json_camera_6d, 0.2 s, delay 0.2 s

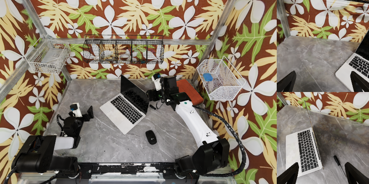R 86 -1 801, -44 -12 89, 88 -25 40, 81. L -363 108 879, 1 -68 73, 99 -8 -8, 94. Camera 882, 1 -63 -78
{"right": {"position": [0.086, -0.001, 0.801], "rotation": [-0.177, -0.959, -0.220, 0.880, -0.254, 0.401], "gripper": 0.081}, "left": {"position": [-0.363, 0.108, 0.879], "rotation": [-0.117, -0.727, -0.677, 0.993, -0.082, -0.084], "gripper": 0.094}}

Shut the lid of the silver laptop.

{"right": {"position": [0.081, 0.007, 0.814], "rotation": [-0.174, -0.943, -0.282, 0.853, -0.288, 0.436], "gripper": 0.055}, "left": {"position": [-0.363, 0.108, 0.879], "rotation": [-0.117, -0.727, -0.677, 0.993, -0.082, -0.084], "gripper": 0.094}}
